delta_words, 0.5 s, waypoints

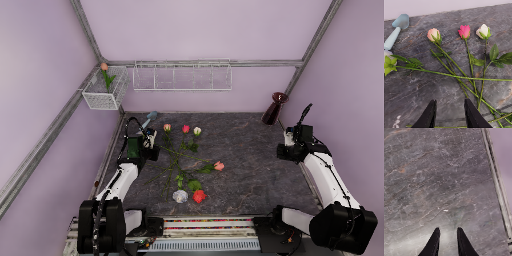R 446 690 440, 12 86 49, 98 -2 -20, 24. L -183 719 489, 26 62 74, 96 -6 -29, 36. Camera 866, 1 75 66, 100 -1 0

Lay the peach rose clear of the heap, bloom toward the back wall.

R left 5 down 3 near 20 tipnear 6 ccw 1 tipleft 2 open 1 L right 62 up 2 near 24 tipnear 8 cw 27 tipleft 1 close 1
